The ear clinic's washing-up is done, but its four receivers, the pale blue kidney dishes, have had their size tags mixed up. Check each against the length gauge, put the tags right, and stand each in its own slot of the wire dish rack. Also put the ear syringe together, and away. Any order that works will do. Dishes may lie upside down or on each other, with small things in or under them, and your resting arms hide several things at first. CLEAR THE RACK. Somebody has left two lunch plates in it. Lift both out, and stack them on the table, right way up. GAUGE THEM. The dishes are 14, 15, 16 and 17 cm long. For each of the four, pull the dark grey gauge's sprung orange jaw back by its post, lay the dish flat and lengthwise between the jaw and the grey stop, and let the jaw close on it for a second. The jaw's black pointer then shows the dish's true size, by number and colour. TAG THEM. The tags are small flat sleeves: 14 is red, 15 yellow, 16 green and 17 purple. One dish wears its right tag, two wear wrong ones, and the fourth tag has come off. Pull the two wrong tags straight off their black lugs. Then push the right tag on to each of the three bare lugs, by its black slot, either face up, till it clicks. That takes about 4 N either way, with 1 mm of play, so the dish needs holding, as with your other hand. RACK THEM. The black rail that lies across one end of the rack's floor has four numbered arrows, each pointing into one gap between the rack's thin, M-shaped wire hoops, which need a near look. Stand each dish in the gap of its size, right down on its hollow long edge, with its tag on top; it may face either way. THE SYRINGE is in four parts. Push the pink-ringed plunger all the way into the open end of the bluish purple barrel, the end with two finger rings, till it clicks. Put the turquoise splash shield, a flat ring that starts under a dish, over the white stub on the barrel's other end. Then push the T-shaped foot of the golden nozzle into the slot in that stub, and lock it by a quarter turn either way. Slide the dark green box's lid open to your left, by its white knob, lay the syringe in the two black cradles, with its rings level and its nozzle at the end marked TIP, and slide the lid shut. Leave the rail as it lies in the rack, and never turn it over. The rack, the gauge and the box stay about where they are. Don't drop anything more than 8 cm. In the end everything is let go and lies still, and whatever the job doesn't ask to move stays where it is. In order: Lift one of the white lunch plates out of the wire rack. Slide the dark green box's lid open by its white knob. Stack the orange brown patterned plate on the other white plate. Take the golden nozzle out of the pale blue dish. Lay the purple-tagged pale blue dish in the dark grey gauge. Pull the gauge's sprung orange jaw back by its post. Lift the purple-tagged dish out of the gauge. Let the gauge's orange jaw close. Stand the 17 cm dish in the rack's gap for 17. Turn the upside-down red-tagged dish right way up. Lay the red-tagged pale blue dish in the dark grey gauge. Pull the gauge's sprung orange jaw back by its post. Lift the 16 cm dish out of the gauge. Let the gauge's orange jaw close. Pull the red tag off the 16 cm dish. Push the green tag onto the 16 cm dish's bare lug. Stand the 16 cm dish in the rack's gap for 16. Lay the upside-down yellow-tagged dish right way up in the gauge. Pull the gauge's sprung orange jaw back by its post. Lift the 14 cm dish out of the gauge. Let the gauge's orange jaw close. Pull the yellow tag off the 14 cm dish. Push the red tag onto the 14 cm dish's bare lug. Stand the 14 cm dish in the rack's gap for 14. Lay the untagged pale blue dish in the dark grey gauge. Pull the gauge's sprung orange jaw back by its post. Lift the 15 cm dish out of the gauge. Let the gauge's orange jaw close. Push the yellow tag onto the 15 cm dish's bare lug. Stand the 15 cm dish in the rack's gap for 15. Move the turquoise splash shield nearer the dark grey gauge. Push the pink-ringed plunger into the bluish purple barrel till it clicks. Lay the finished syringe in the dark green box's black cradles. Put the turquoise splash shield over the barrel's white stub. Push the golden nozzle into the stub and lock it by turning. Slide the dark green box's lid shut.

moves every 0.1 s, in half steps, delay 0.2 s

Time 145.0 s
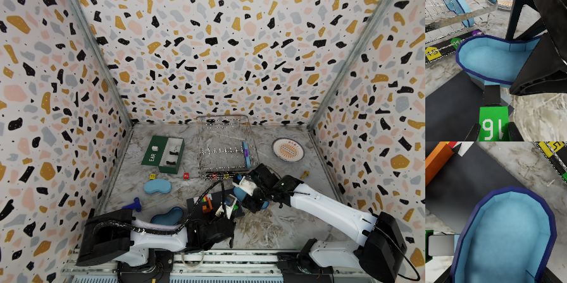C550 R538694334466591522552499586068 L522691319556548567580489441024

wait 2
R503504500
R504506501
R504506501
R504506501
R503506500
R503506500
R503506500
R503506500
R503506500
R502506497
R502506497
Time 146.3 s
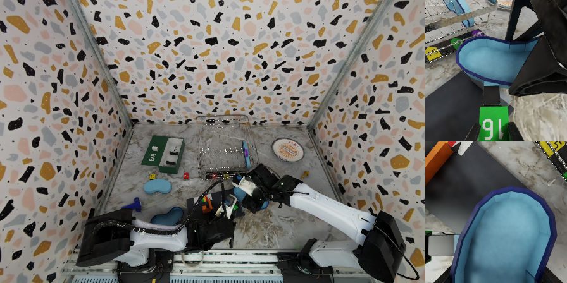C550 R538694334466591522552499586068 L522691319556548567580489441024

hold
hold
hold
hold
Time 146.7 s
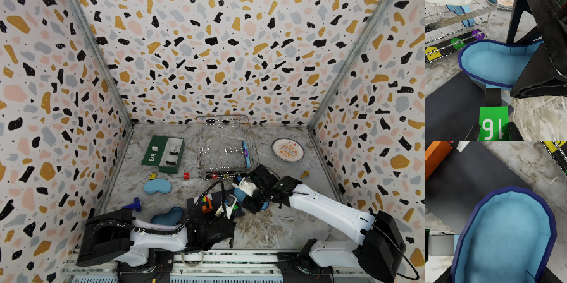C550 R538695334466592521551499586068 L522691319556548567580489441024

R498498496
R495498491
R493498487
R489498484
R493496487
R491496488
R493496489
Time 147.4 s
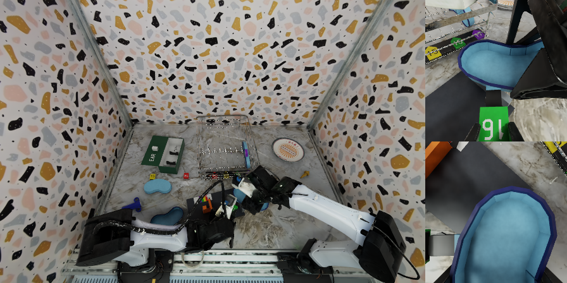C550 R538695333467592523551497586068 L522691319556548567580489441024

R493496489
R493496489
R493496489
R493496489
R493496489
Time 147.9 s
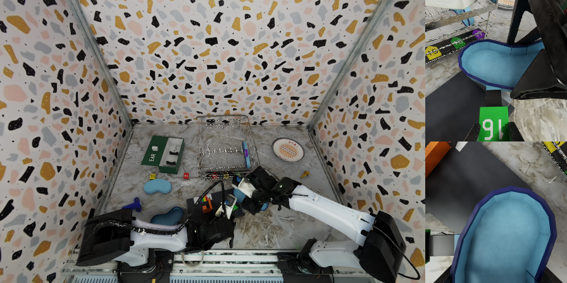C550 R538695333468592524552496585068 L522691319556548567580489441024

R493498489
R493498489
R495498491
R493498492
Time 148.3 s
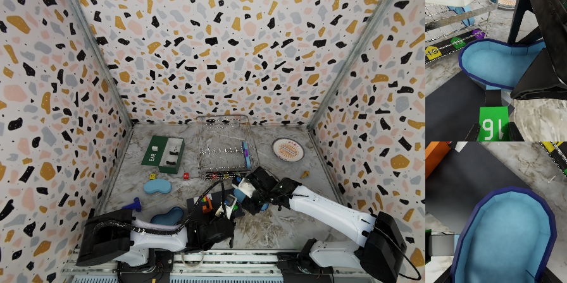C550 R538695333468592524553496585068 L522691319556548567580489441024

R493500492
R495502494
R505502504
R505502504
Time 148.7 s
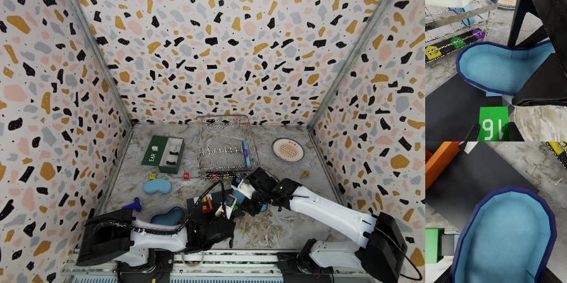C550 R537695332466591522551498586068 L522691319556548567580489441024

R505502504
R505502504
R503502502
R502502504
R502502504
R502502504
R503502502
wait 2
L508492509505502496490
L515484517509504492490
L522474527513506487490
L529462535518508481490
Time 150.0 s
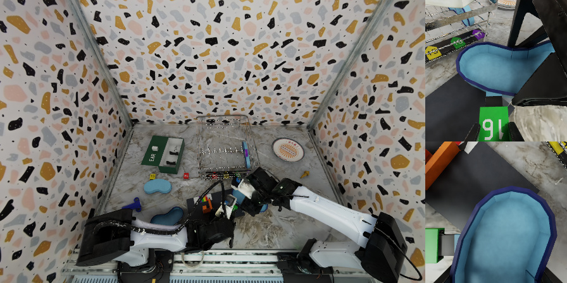C550 R537695332466591522552499586068 L522691319556548567580490441024

L531456539519508479490
R501504496 L531450539521510476490
R497504490 L525456540517506478490
R494504485494494501490 L518460542516500479490
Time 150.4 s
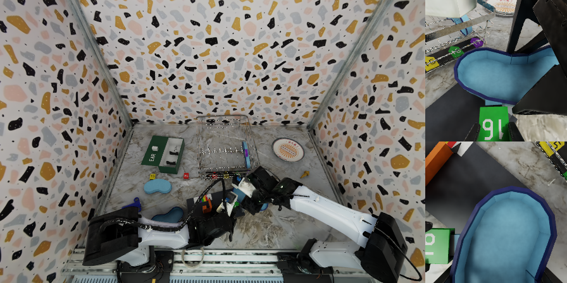C550 R538694334467591525553496584068 L524691323560544567578490438024

R490504480492492504490 L516458535512498481490
R486504476489490504490 L512456530512496481490
R482504471488490506490 L504466518507492488490
R482504471488490506490 L497476508502488491490
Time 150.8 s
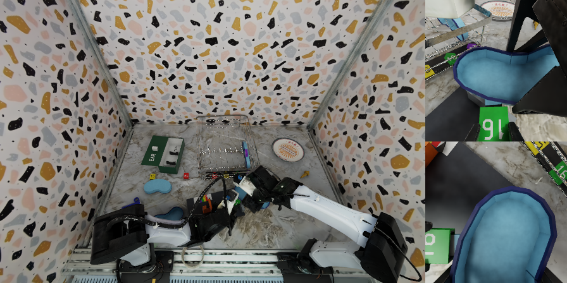C550 R540694336470591529556492583068 L525692325563542566575491435024

R482504471488490506490 L485492493494484501490
R482504471488490506490 L475506480487480510490
R484502475491490505490 L480500477488484509490
R490498487494494505490 L490492480492488507490
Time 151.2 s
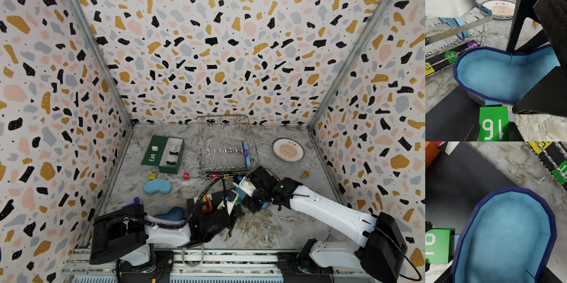C550 R539695335470591527554493584068 L525692324562543566576490436024

R494496498 L493492492496490505490
R496496505 L496492499499492502490
R498494509 L496492505502492501490
R498494509 L495492506502494501490
